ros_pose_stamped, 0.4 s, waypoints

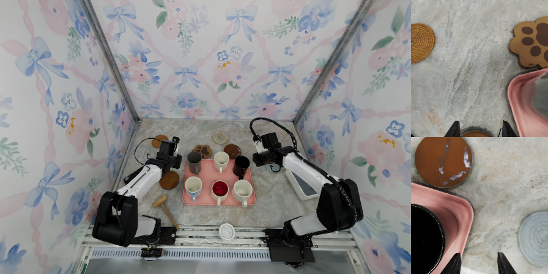R 350 -202 125, 45 11 -88, 33 -94 5, 36. L 349 239 124, 65 -7 -75, -22 -97 -10, 36. Camera -133 79 902, 63 0 -78, 1 -100 1
right_pose: {position: {x: 0.3496, y: -0.2023, z: 0.1247}, orientation: {x: -0.956, y: -0.169, z: -0.240, w: 0.015}}
right_gripper: {position: 0.0365}
left_pose: {position: {x: 0.3489, y: 0.2395, z: 0.1243}, orientation: {x: -0.929, y: 0.119, z: -0.351, w: 0.008}}
left_gripper: {position: 0.0360}

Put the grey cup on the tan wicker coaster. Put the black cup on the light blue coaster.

right_pose: {position: {x: 0.3482, y: -0.1670, z: 0.1414}, orientation: {x: -0.959, y: -0.230, z: -0.162, w: 0.038}}
right_gripper: {position: 0.0355}
left_pose: {position: {x: 0.3459, y: 0.1872, z: 0.1471}, orientation: {x: -0.955, y: 0.208, z: -0.206, w: -0.044}}
left_gripper: {position: 0.0358}
